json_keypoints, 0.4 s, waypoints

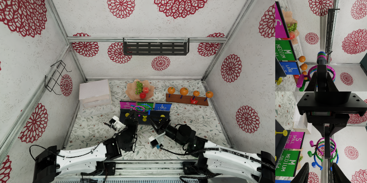R 191 -7 266, 59 80 -5, 2 5 100, 40. L 229 92 279, 99 -17 -1, 1 1 100, 14. Camera -115 75 894, 63 -1 -78, 0 -100 0
{"right": {"points": [120.3, -103.2, 272.2, 190.9, -8.2, 236.3, 192.1, -5.5, 296.7]}, "left": {"points": [110.7, 112.2, 279.9, 229.0, 91.7, 296.1, 228.8, 91.6, 262.3]}}

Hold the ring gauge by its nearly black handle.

{"right": {"points": [120.2, -104.6, 278.1, 191.4, -8.1, 247.1, 191.5, -7.9, 308.4]}, "left": {"points": [110.4, 112.7, 279.8, 228.6, 91.6, 288.8, 228.4, 91.6, 268.8]}}
